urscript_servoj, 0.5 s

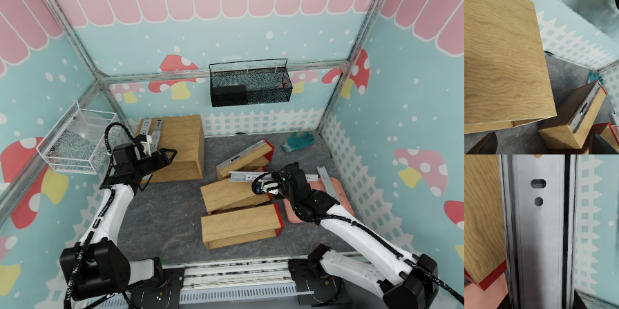R joints 33 57 47 -25 15 -67, 296 -169 214, 80 21 -56, 59 -7 81, 41. L joints 7 77 63 -17 36 -22, 406 254 257, 76 -49 -43, -17 -78 60, 77. Camera -104 2 863, 63 -2 -77, -6 -100 -3
servoj([0.5829, 0.9927, 0.8141, -0.4339, 0.2532, -1.1762]) # right
rq_move(143) # right
servoj([0.1182, 1.3499, 1.0963, -0.2931, 0.6235, -0.3778]) # left
rq_move(43) # left

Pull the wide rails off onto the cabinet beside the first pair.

servoj([0.5101, 1.0465, 0.5810, 0.4436, -0.3802, -1.6000]) # right
rq_move(255) # right
servoj([-0.1264, 1.5888, 1.0402, 0.3916, 1.1641, -1.1417]) # left
